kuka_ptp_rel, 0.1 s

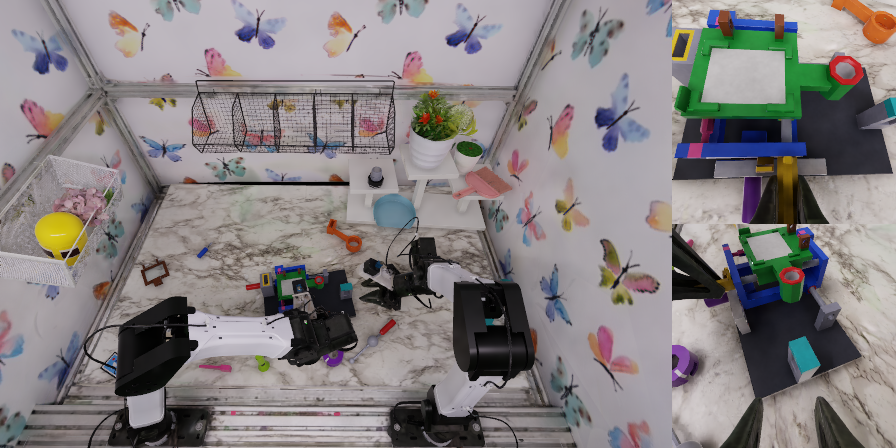R joints 2 96 49 -28 -53 -71, 297 -161 90, 14 80 -58, 98 -17 0, 37. L joints -71 110 71 -39 -43 -79, 231 -12 83, 70 9 -71, 19 -98 7, 14. Camera -125 -75 881, 63 -1 -77, 0 -100 1

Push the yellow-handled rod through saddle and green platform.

L: PTP_REL {A1 0.35, A2 -2.79, A3 -5.18, A4 8.32, A5 0.93, A6 0.00}
L: GRIP(11.2)
